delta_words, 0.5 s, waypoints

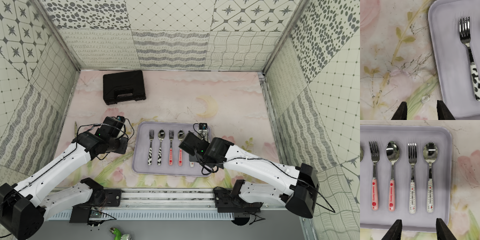R 98 787 284, -3 90 43, 100 3 0, 40. L -245 820 330, 9 91 40, 98 0 -22, 34. Camera 929, 2 88 48, 100 -2 0

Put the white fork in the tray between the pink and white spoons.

R right 7 down 4 near 4 tipnear 1 tipright 2 open 1 L right 0 close 1
